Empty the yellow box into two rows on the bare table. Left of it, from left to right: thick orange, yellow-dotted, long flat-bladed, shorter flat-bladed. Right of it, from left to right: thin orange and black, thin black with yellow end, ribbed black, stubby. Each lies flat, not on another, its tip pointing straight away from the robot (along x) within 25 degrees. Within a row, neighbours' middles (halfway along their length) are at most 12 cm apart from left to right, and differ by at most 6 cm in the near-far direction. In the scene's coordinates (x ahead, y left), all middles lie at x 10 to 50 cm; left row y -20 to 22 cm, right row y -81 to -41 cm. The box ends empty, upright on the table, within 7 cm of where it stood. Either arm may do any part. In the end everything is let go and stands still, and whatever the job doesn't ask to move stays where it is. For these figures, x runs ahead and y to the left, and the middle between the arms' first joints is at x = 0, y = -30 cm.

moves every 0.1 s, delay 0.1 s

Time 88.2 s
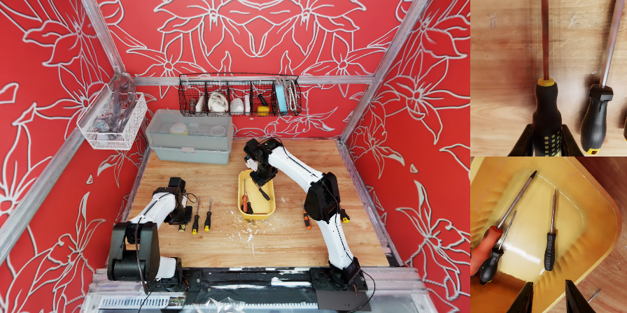C549 R531703380503600508581493559029 L443721341500600504600500502027

R499514499499498497500 L498508493
R500510498 L498506493
R500508497 L499504493
R501508497 L499504492
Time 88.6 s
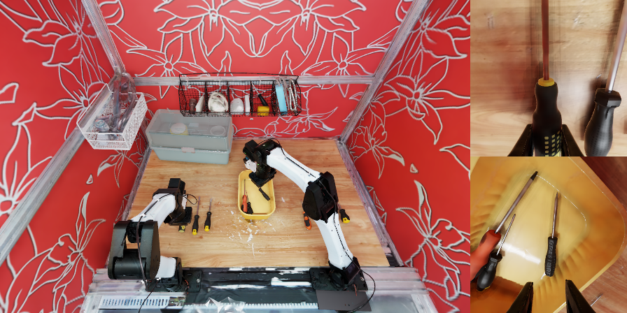C549 R530706380503600508581493559029 L442723341500600505600500502027

R501507497 L499503491
R501507496 L499503491
R501506497 L500503492
R501505497 L501501495
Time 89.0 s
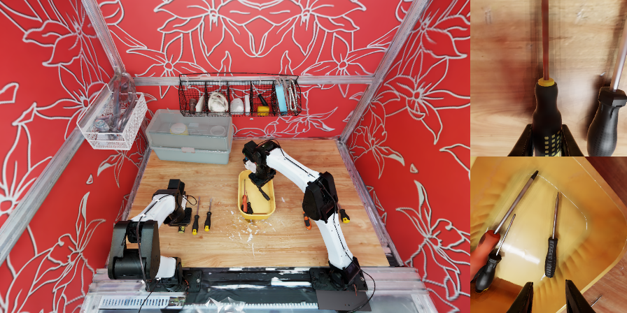C549 R530706380504600508580492559029 L442723340500600504600500501027

R501502500 L501499497
R501502500 L501498499
L501498499
hold
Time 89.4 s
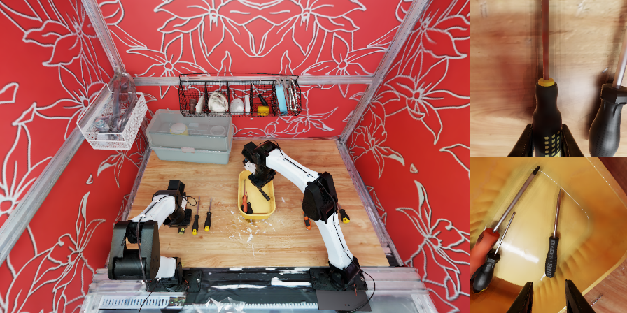C549 R530707380505600508579491560029 L442724339500600503600500500027

hold
hold
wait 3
R505513499502505497500 L500500501501500500514
R510526498504510494500 L500500501501500500513
